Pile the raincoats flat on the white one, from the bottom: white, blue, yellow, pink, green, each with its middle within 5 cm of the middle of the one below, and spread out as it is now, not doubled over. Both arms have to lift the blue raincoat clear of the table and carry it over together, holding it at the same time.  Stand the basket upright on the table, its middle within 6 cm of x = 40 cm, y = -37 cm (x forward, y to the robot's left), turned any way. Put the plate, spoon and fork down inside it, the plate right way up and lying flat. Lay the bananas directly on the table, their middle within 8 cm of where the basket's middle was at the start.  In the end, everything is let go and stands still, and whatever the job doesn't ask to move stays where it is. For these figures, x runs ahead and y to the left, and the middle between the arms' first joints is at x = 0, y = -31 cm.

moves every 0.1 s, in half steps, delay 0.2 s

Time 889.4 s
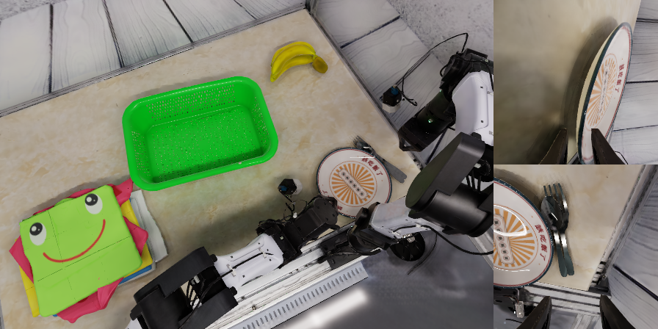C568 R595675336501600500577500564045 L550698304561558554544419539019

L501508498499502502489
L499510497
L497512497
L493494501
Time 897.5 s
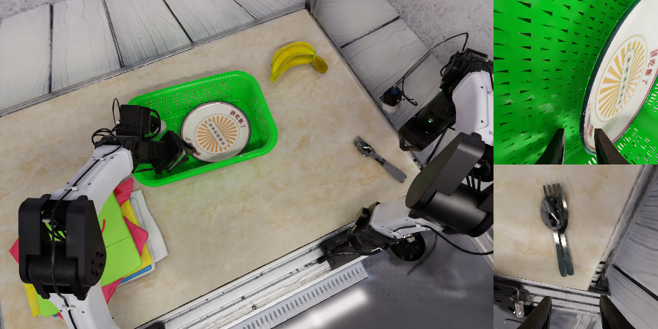C568 R595674336501600500577500564045 L457698338555578531566437540028

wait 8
R494516499500496500500 L489488495
R487530499 L477480487
R478558496500490500500 L473462483
R468576494497486501500 L467446480
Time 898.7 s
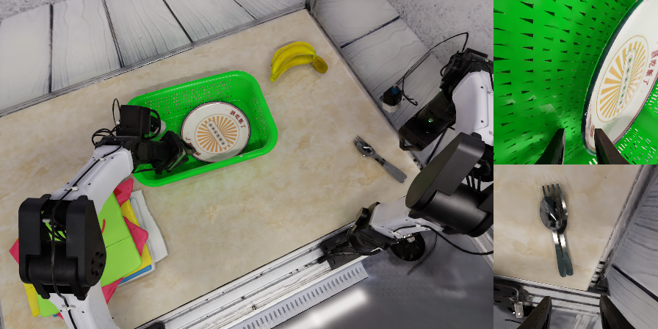C568 R595675336501600500577499564045 L457698338555578531567437541028

R466582498500484500500 L474412484
R467580505505484498500 L483388484
R475568506505486498500 L482370483
R479556508505488498500 L475362482
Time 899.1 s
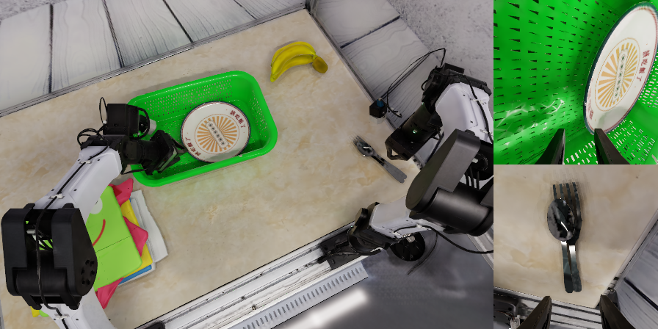C568 R591686334500600497573502568045 L452691335554578532566438542028

R489534510505492498500 L455384464499504497514
R493522506503494499500 L442408449495504497514
R493514501 L416438428493506497528
R493514497 L398452420495506497522
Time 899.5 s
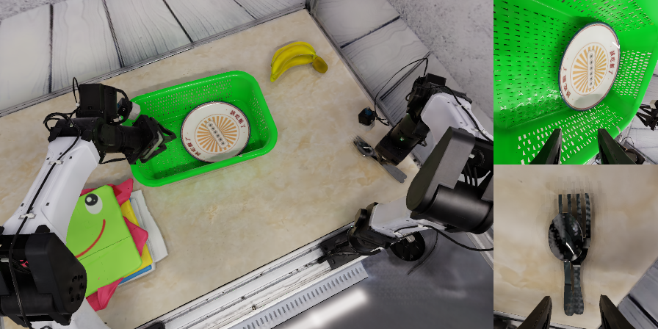C568 R588693335501600500570499571045 L447673335553578534567437540038

R491514491497496503500 L397460417497508497528
R492512490495496502500 L405462419500510496517
R492510490 L437470431500512496516
R494506495 L460476444500514496508
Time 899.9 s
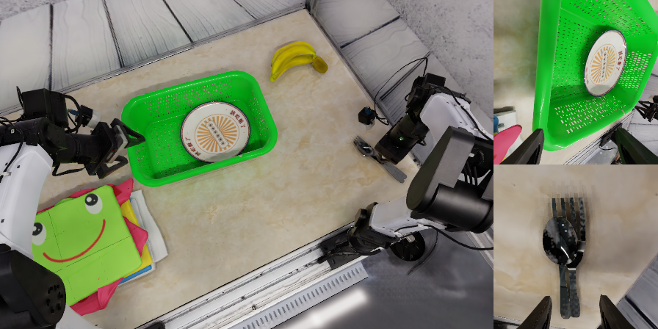C568 R588694336502600501570498571045 L428667325551579534566439544075

R495504496 L487476466503512495500
R497502497 L505474480504512495500
L511474490504508495500
L511474494504506495500
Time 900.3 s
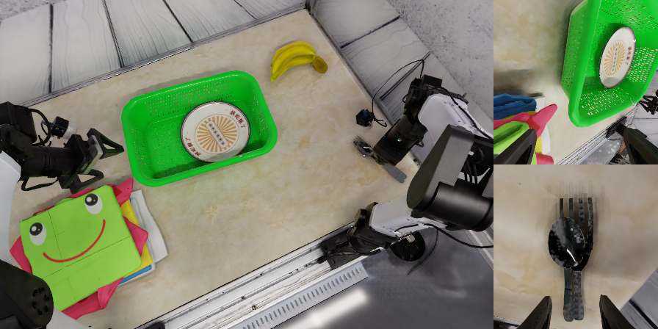C568 R588695335501600500569499572045 L419666318552579531566439543087

L510474498506506496500
L508474497506504496500
L507476499506504496500
L505484498
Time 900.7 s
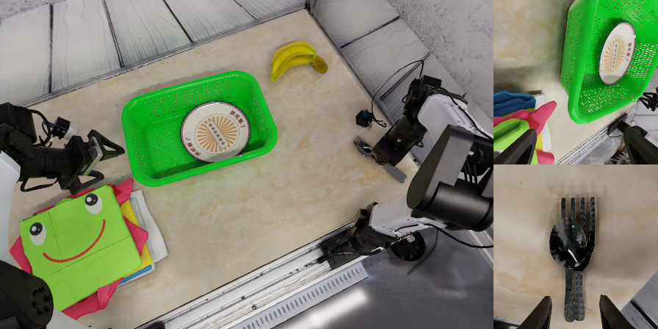C568 R587695335501600500569500572045 L420665317553579530567439542087

L504492500
hold
hold
hold
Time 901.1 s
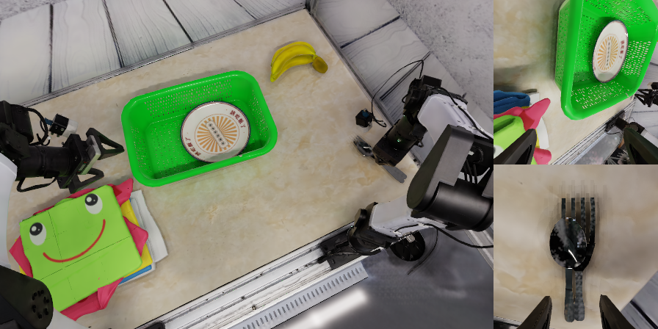C568 R587695335501600500569500572045 L421663317555577531567437539087

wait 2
R501504498
R500510496
R500514496
R503516499
R504516506
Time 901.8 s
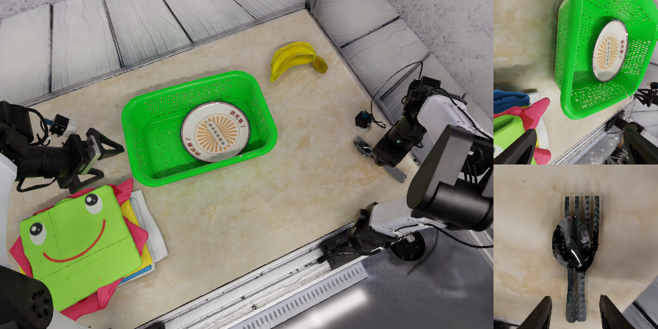C568 R587696334501600499569501572045 L421663317555577531567437539087

R506516507
R506518507
R506520507
R506518507
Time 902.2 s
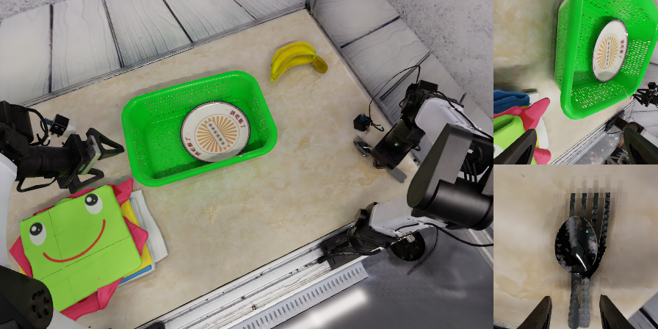C568 R587698333501600498569501573045 L421663317555577531567437539087

R506520507
R507520510
R506514507
R507514510
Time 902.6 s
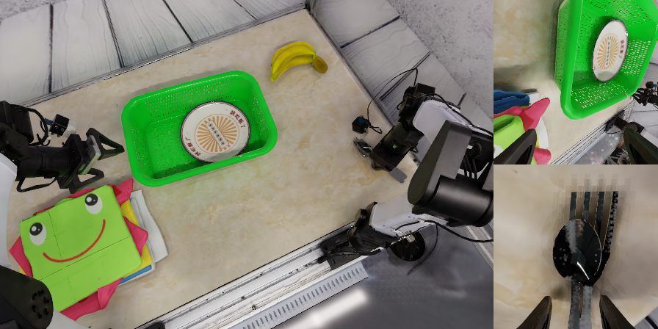C568 R587701333500600498569501573045 L421663317555577531567437539087

R507516508
R506514507
R500500500500500500500
hold
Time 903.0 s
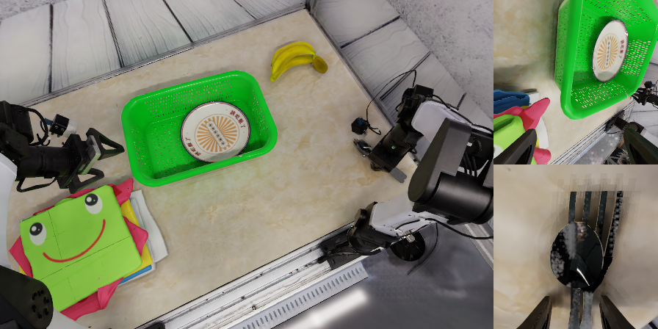C568 R587702333501600498569501573045 L421663317555577531567437539087

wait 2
R501500503500500500460
R501500503500500500460
R501500503500500500478
R501500503500500500494
R501500503500500500494
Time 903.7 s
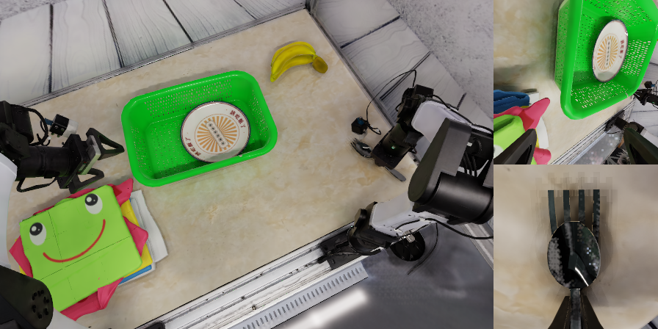C568 R587702333501600498569501573008 L421663317555577531567437539087

R501500503500500500494
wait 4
R503486503
R502472505
R502458505
R502450505
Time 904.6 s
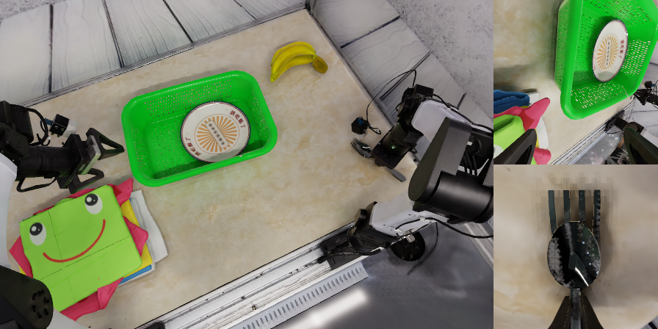C568 R587701333500600498568502573008 L421663317555577531567437539087

R500462500
R499472497
R498482495
R499484497
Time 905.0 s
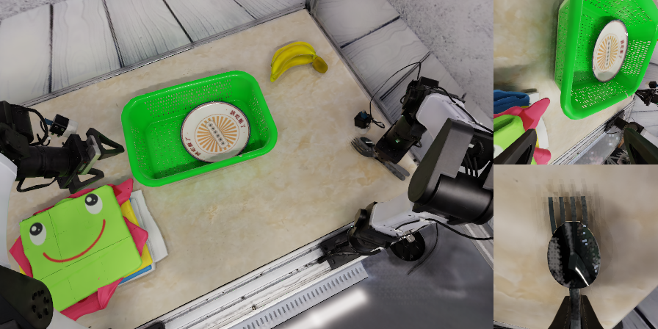C568 R587697335500600497568502573008 L421663317555577531567437539087

R500484500
R502484501
R501486503
R501492503
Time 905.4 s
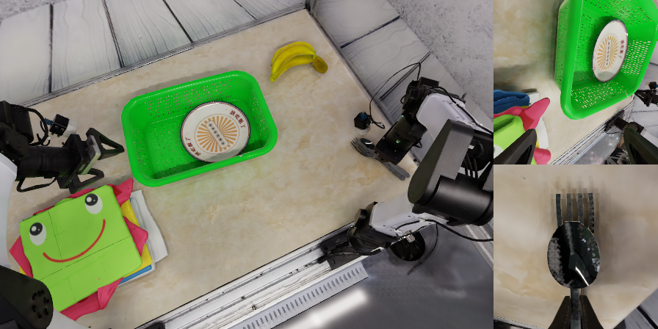C568 R587696334500600496568503573008 L421663317555577531567437539087

hold
hold
hold
R501480503
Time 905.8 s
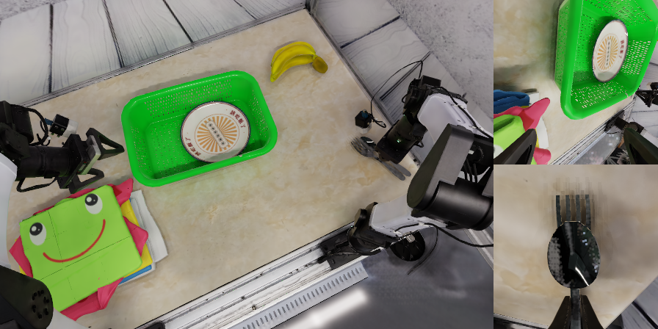C568 R587695334500600498568501573008 L421663317555577531567437539087

R501460507
R483442512503498499494
R465434510502494501494
R429430505498490504494
R408424504496490505494
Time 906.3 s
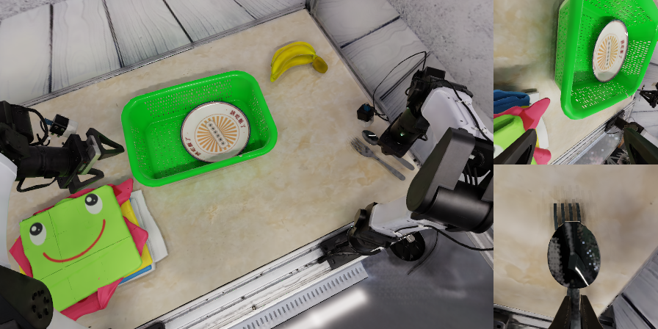C568 R586688337501600501567499575008 L421663317555577531567437539087

R384424508496490505494
R372428510495492506494
R361448511495490506494
R357466514495490506494
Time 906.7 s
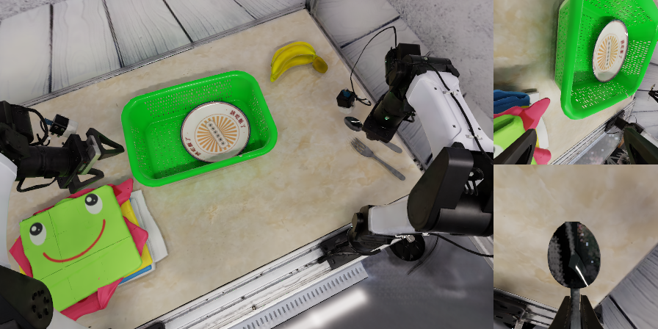C568 R570675342501600504556496583008 L421663317555577531567437539087

R351492517493488506494
R350506524493488506494
R348510529497488505494
R348510534499488506494
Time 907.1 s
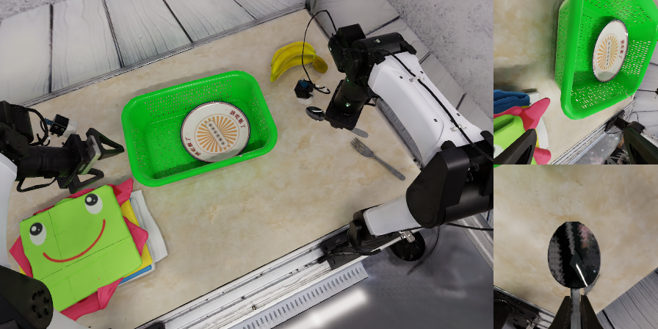C568 R546668345499600505542496591008 L421663317555577531567437539087

R346510537501486507494
R345510541502484505494
R343514540502482505494
R345518536502480505494
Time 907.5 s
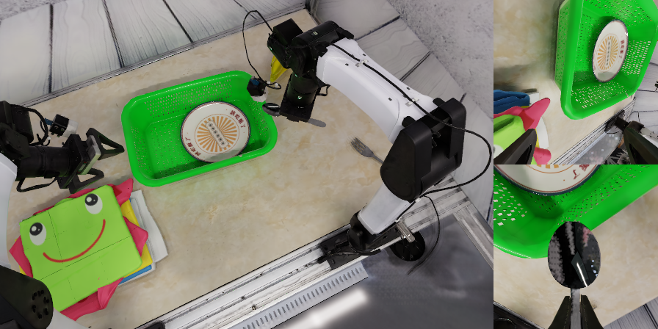C568 R520667350497600506529496596008 L421663317555577531567437539087

R351530533501482503494
R356540531499484502494
R373560527498488499494
R392576523497492497494
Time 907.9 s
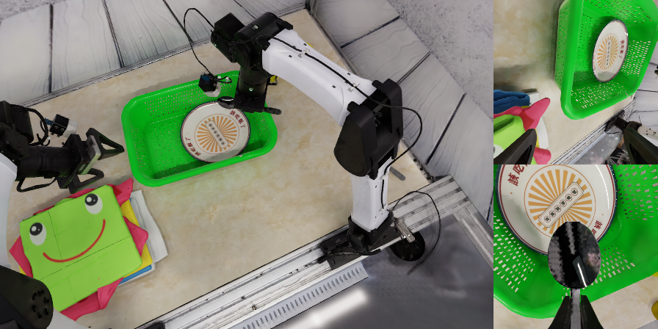C568 R494668356493599509514492599008 L421663317555577531567437539087

R427590515495498496494
R449598514
R475598511
R483598514
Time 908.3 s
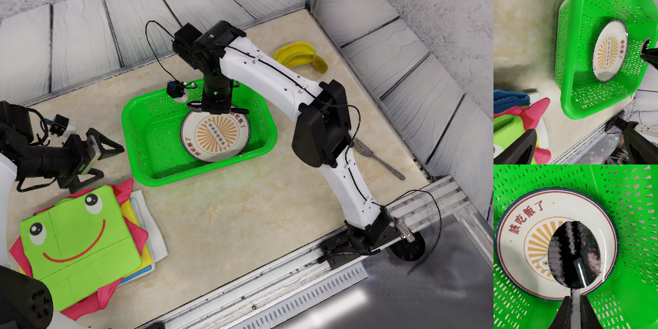C568 R477677359493599508507493600008 L421663317555577531567437539087

R491592511
R488580512
R484566515504504506494
R486564516504504506494
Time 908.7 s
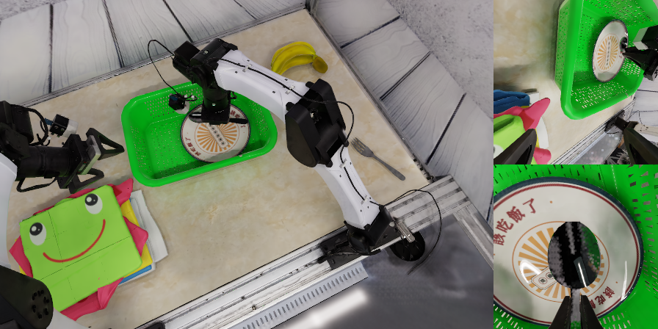C568 R476689358495600505507495600008 L421663317555577531567437539087

R490552513
R491536511
R491526511501504503522
R495528506500504500522
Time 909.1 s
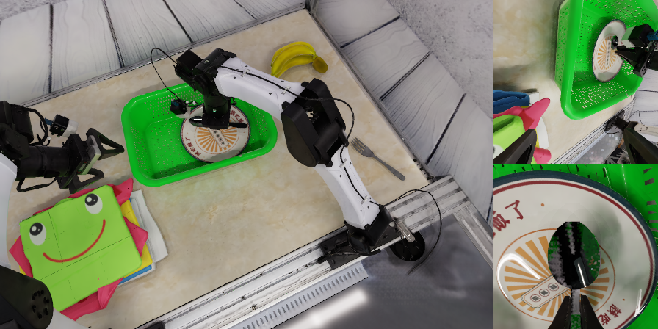C568 R475694359494600507507494600008 L421663317555577531567437539087

R497528505500504500516
R497528505
R498528504
R502524501
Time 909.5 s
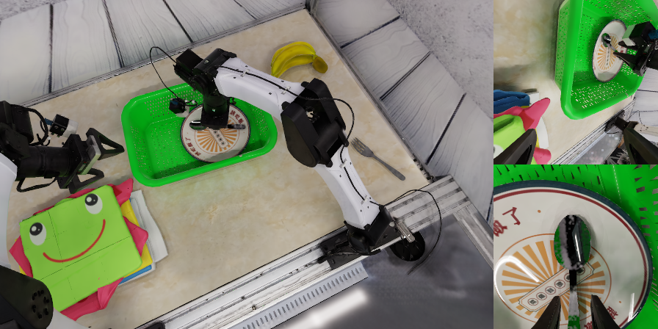C568 R474694360492599508507493599028 L421663317555577531567437539087

R502518501
R503508499
hold
hold
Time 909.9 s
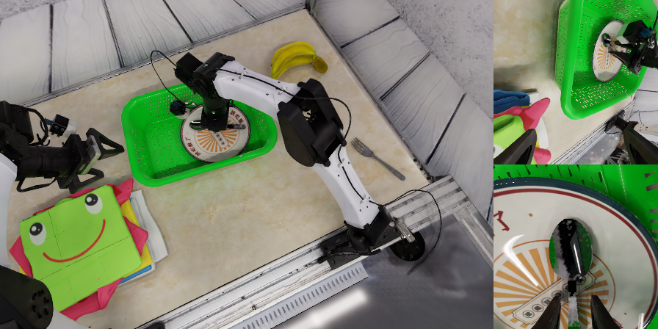C568 R474698360493599508509493599028 L421663317555577531567437539087

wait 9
R502476501
R502456501
R499422502
R497396503
R500386500
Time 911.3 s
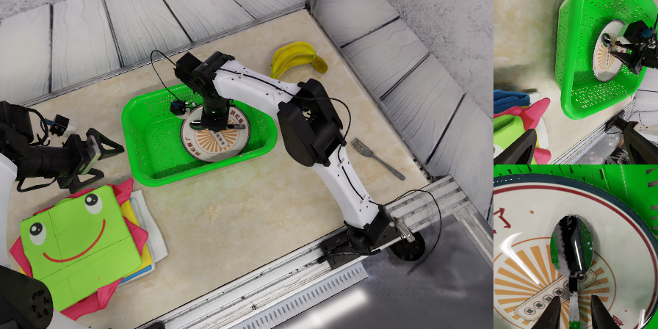C568 R474696360494600507509494599028 L421663317555577531567437539087

R510392493
R534420483494502495500
R555448477489504491500
R590474467488510488500
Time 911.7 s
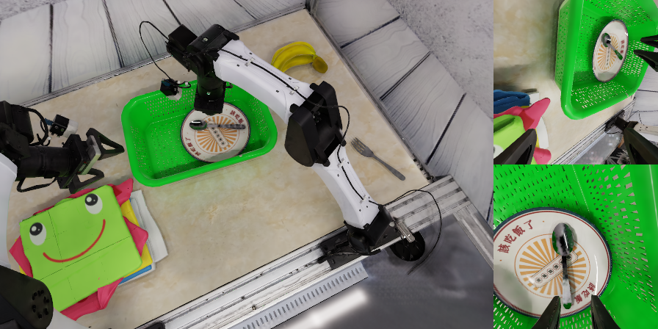C568 R472677362489599512510489599028 L421663317555577531567437539087

R612464468492516494500
R638450469499524502500
R638442478507530510500
R641454481508532512500
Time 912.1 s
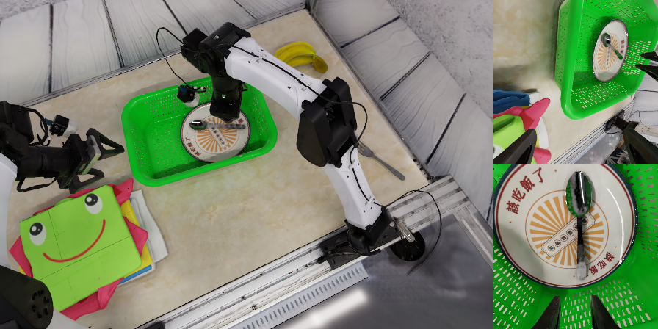C568 R487677355500600502514498599028 L421663317555577531567437539087

R638468482507532510500
R638480482505532509500
R638482478503532508500
R640482474504532506509
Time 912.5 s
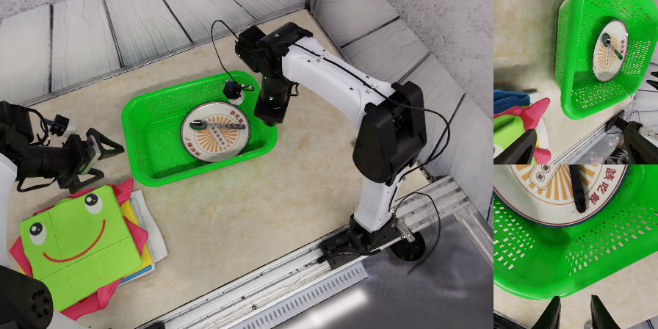C568 R514673350500600501531499595028 L421663317555577531567437539087

R640482472504534506508
R637498470502530505511
R635512470501528503507
R631538470501518503500
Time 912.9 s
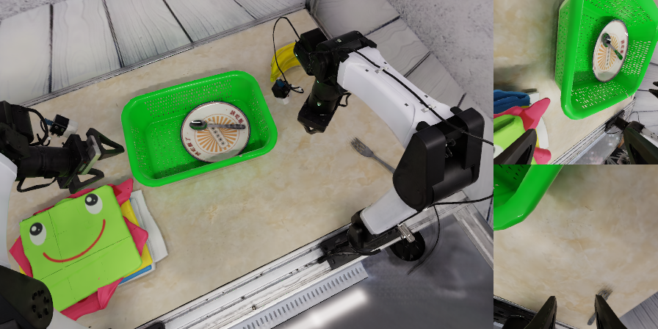C568 R540672345501600500553499585037 L421663317555577531567437539087

R627554473503510503500
R625566478505504503500
R621570485508500502500
R607562496511496501500
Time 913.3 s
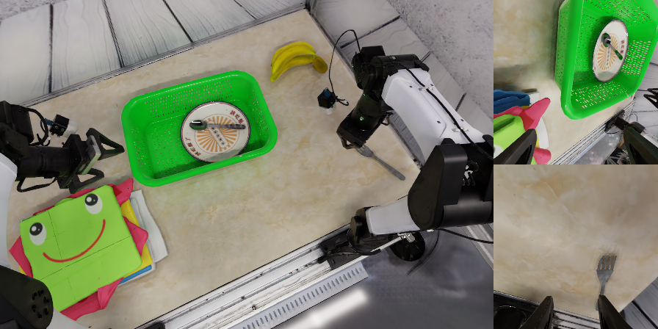C568 R564680338501600496568503573042 L421663317555577531567437539087

R598554503513494500500
R575540510513490500500
R558534509510488498500
R531518510507488499500
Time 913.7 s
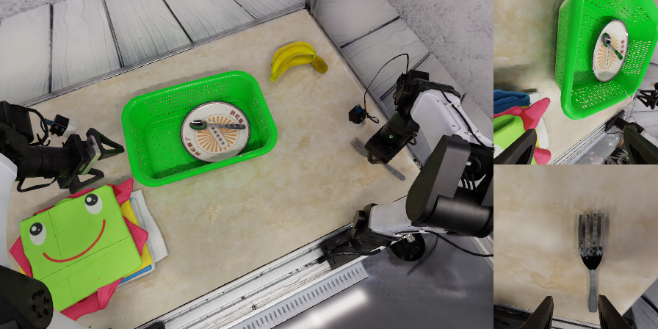C568 R582691333500600496573503568042 L421663317555577531567437539087

R513508510505488498500
R505502509504490500500
R502500505502492501500
hold
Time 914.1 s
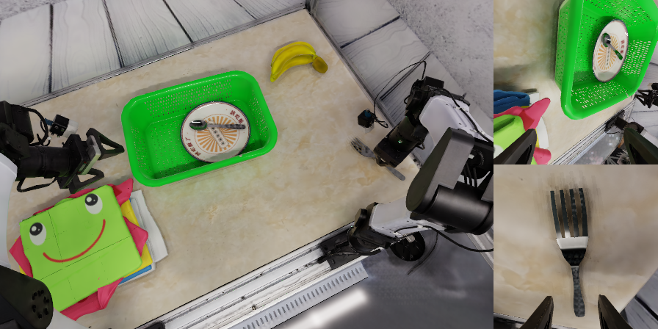C568 R588694334501600499572500569042 L421663317555577531567437539087

hold
hold
hold
hold
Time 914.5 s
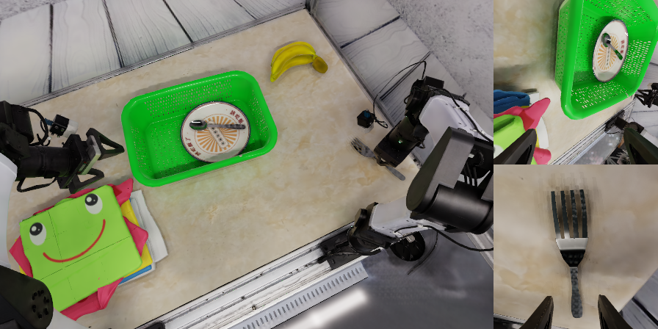C568 R588694334501600499570500571042 L421663317555577531567437539087

R499504502500496500500
R497510501502494501500
R497514501502490501500
R498518499500492500500
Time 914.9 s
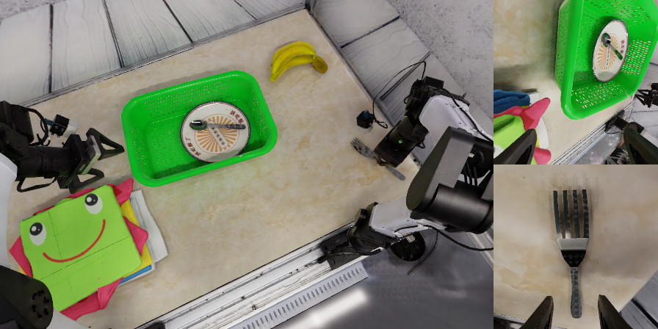C568 R588695334501600499569500573042 L421663317555577531567437539087

R498520499
R497520501
R500520500
R500520500
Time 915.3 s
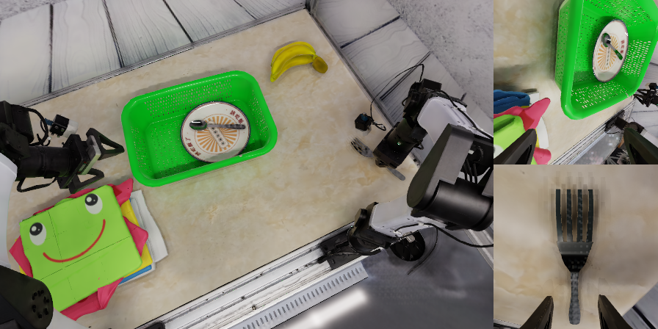C568 R588697334501600499566500575042 L421663317555577531567437539087

R500518500
R500518500
R499518502
R500520500
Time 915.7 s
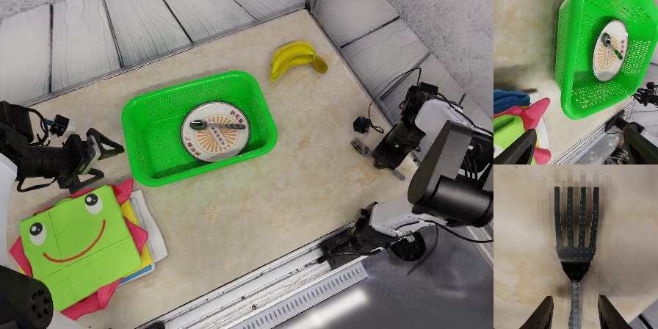C568 R588700334501600499566500575042 L421663317555577531567437539087

R500522500
R500522500
R500500500
hold
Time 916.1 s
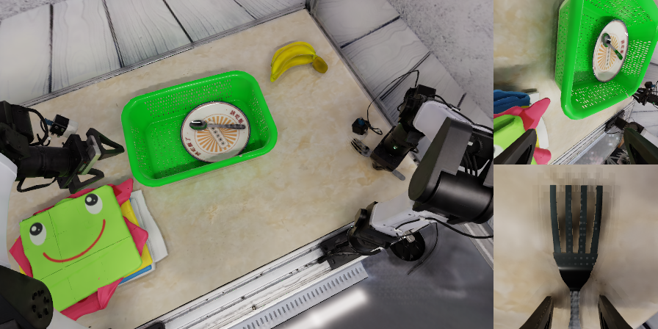C568 R588702334501600499566500575042 L421663317555577531567437539087

R500498500
hold
R501498503500500500460
R501498503500500500460
R500500500500500500481
R500500500500500500495
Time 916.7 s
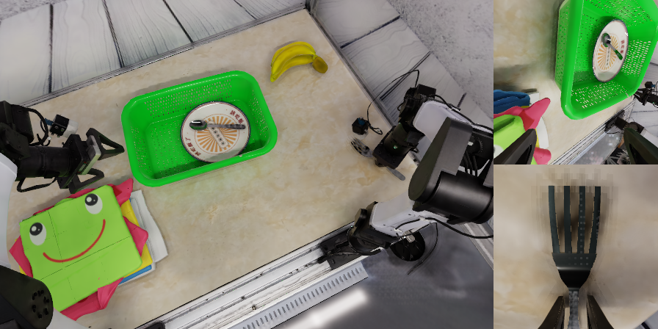C568 R588702334501600499566500575013 L421663317555577531567437539087

R500500500500500500495
R500500500500500500495
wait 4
R501480503
R502460505
R500430509
R499410511
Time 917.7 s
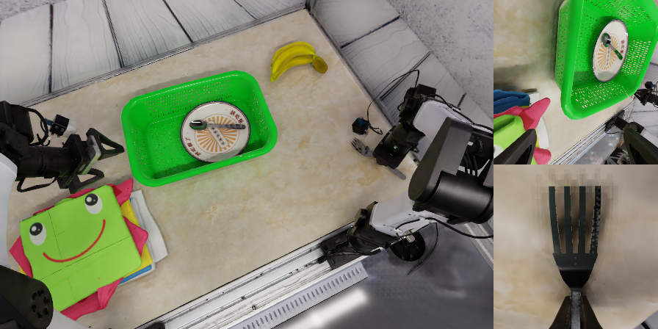C568 R588701334501600499566500576007 L421663317555577531567437539087

R478406505502498501495
R455414497499494502495
R417416493497490503495
R396412492497490503495
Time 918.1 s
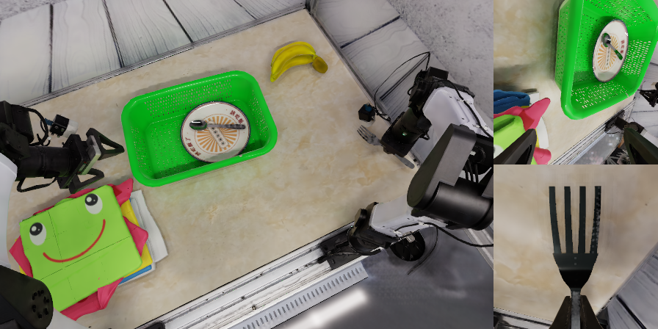C568 R588689338502600502564498577007 L421663317555577531567437539087

R376410498498490504495
R367412498500492504495
R358434497499490506495
R354450497499490506495
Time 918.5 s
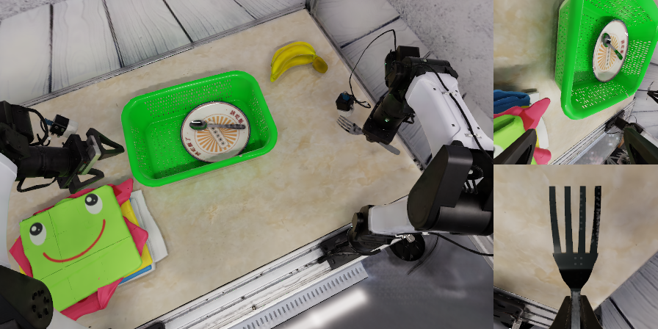C568 R571677341501600502553498585007 L421663317555577531567437539087

R351474500497490505495
R347488507497490505495
R347496513502490505495
R347494518504490506495
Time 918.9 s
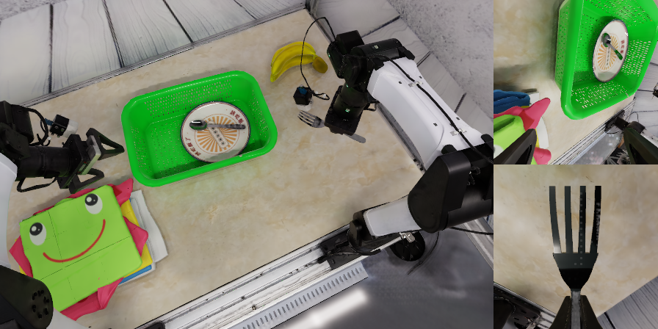C568 R545669342499600503539498592007 L421663317555577531567437539087

R344492523507490508495
R342490527507488508495
R341492526507486508495
R340496523507482508495
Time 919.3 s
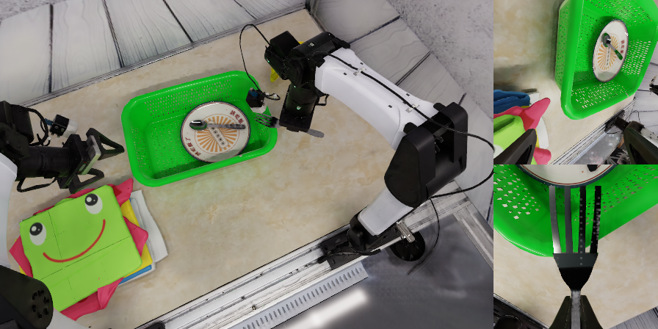C568 R520670344498600502527499596007 L421663317555577531567437539087

R343508520507484508495
R352518516505486504495
R371536513503490503495
R389548513502494501495
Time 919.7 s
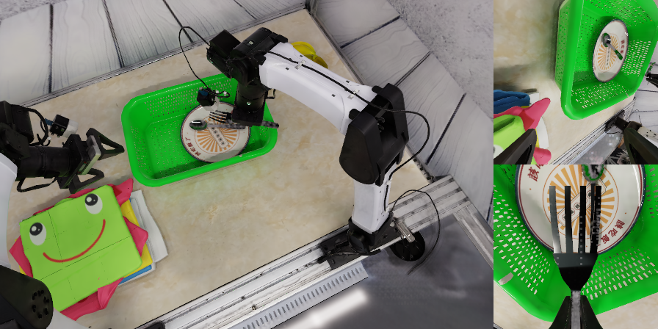C568 R493671348494600505513496599007 L421663317555577531567437539087

R424562507
R444568507504500502495
R469568505
R479570508505504504495
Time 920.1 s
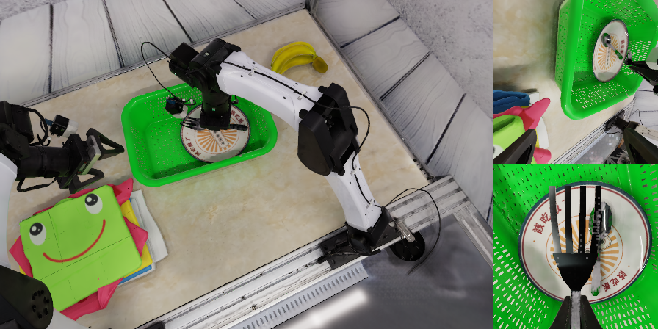C568 R476681349495600504507496600007 L421663317555577531567437539087

R485564509505504504495
R483556508505504504495
R482548510506504507495
R485544509506504507495
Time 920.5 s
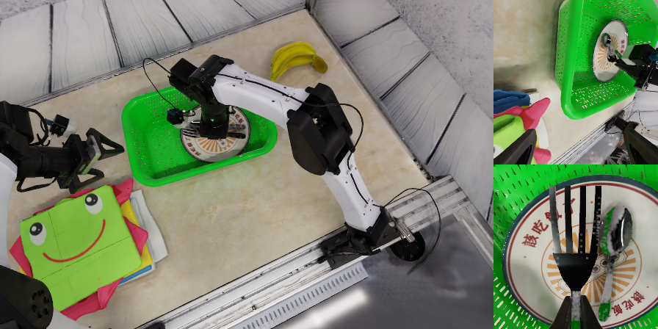C568 R475691349496600503506497600007 L421663317555577531567437539087

R486532507505504504495
R486518507505504504495
R487514505505504504523
R492514503502504501523
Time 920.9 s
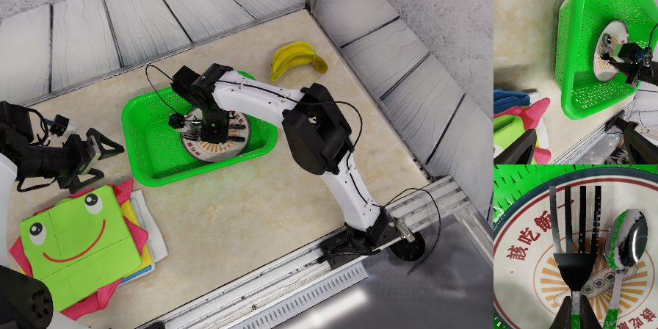C568 R475696349494600505507496600007 L421663317555577531567437539087

R495514502502504501517
R496510500
R496508500
R498504499
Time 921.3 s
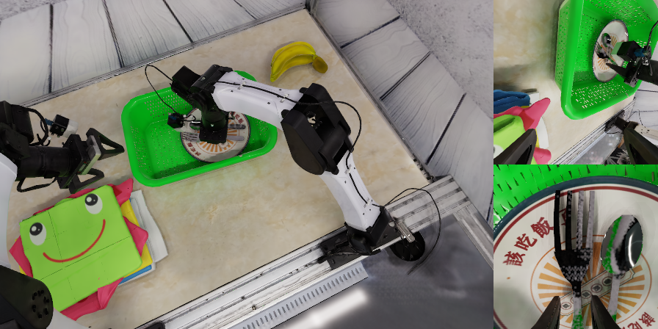C568 R474697350493600505507495600028 L421663317555577531567437539087

hold
hold
hold
hold
